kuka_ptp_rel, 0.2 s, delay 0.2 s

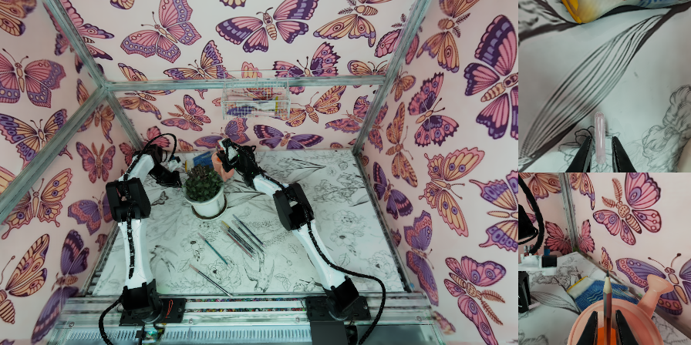R joints 32 154 125 24 -19 -3, 596 124 147, 63 77 -9, 77 -64 0, 19. L joints 9 147 129 -67 18 21, 516 336 17, 14 -30 -94, -22 -94 27, 19. Camera -119 -64 864, 64 1 -77, -1 -100 -2

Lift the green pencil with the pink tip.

R: PTP_REL {A1 -0.43, A2 -3.70, A3 -5.65, A4 1.74, A5 -0.38, A6 0.05}
R: GRIP(19.6)
L: PTP_REL {A1 0.36, A2 -1.93, A3 -0.75, A4 -0.54, A5 0.15, A6 -0.12}
L: GRIP(18.0)
